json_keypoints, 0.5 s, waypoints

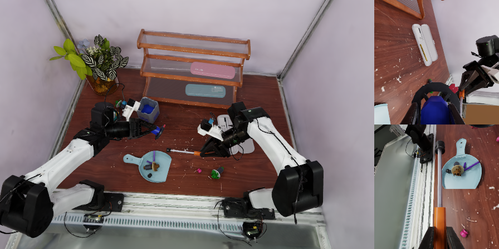R 160 -104 190, -28 79 -55, 89 1 -45, 12. L 246 94 198, 28 -91 -31, -26 -38 89, 30. Camera -135 -40 883, 51 0 -86, 4 -100 2
{"right": {"points": [193.7, -198.6, 255.5, 145.8, -104.0, 197.1, 174.6, -103.8, 182.7]}, "left": {"points": [212.8, 203.4, 235.5, 240.0, 84.9, 220.4, 252.9, 103.9, 176.4]}}

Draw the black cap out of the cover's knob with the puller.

{"right": {"points": [280.0, -139.5, 159.3, 207.4, -64.5, 99.3, 224.2, -56.6, 92.1]}, "left": {"points": [238.1, 154.9, 187.2, 294.4, 97.1, 97.9, 301.8, 115.0, 93.2]}}
